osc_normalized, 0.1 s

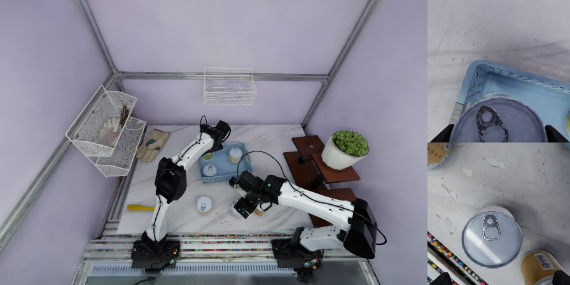R 165 -82 118, 17 19 -97, 74 -67 0, 87. L 448 90 146, 45 21 -87, 39 -92 -2, 75. Camera -122 68 892, 63 -2 -77, -1 -100 1

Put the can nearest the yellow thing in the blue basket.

[0.000, 0.000, 0.000, 0.000, 0.000, 0.000, -1.00, 0.014, -0.010, -0.010, -0.003, -0.007, 0.024, -0.37]
